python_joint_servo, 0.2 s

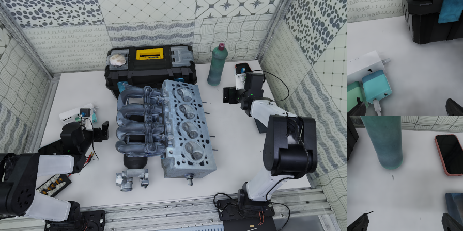R joints -10 96 56 1 -8 -8, 462 -351 108, 78 2 -63, 4 -100 2, 83. L joints -7 89 20 44 0 5, 377 259 66, 89 -12 -44, -15 -99 -5, 88. Camera -90 -45 826, 53 -3 -85, -8 -100 -1
right.servo_j([-0.166, 1.675, 0.977, 0.022, -0.143, -0.138])
right.gripper.move(0.083)
left.servo_j([-0.122, 1.548, 0.350, 0.768, -0.004, 0.088])
left.gripper.move(0.088)

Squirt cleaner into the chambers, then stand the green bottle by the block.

right.servo_j([-0.038, 1.757, 0.897, 0.632, -0.030, -0.005])
